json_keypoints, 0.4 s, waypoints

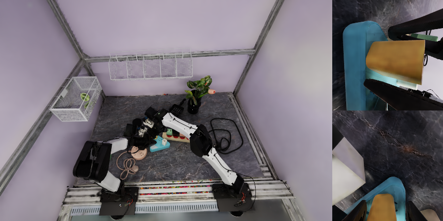R 338 123 51, 2 30 -96, 74 -65 -19, 53. L 281 120 52, 19 -79 -58, 14 -57 81, 0. Camera -111 26 876, 62 1 -78, -3 -100 -3
{"right": {"points": [335.3, 87.5, 165.7, 310.7, 146.9, 57.9, 364.6, 99.1, 44.2]}, "left": {"points": [258.9, 214.9, 121.8, 282.7, 114.5, 59.8, 279.9, 125.9, 43.6]}}

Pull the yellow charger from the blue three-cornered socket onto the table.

{"right": {"points": [333.9, 86.3, 166.7, 311.4, 146.0, 59.2, 363.3, 100.7, 46.1]}, "left": {"points": [252.9, 215.7, 112.8, 274.3, 117.0, 47.3, 270.8, 128.7, 31.5]}}
